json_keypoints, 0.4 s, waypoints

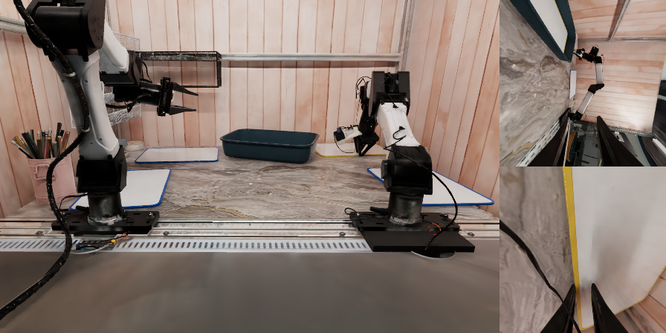R 582 -409 16, 32 2 -95, 94 8 32, 23. L 301 172 230, 32 -92 -21, 9 -19 98, 39. Camera -591 5 314, 96 1 -29, 1 -100 0
{"right": {"points": [543.5, -412.2, 129.7, 561.2, -411.1, 9.1, 602.0, -407.6, 22.9]}, "left": {"points": [263.2, 282.7, 255.5, 303.9, 166.0, 259.3, 298.7, 177.4, 201.2]}}

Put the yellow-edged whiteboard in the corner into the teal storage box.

{"right": {"points": [556.2, -384.7, 103.9, 581.1, -383.6, -15.3, 619.7, -383.9, 0.0]}, "left": {"points": [263.2, 282.7, 255.7, 304.0, 166.0, 259.7, 298.7, 177.5, 201.3]}}
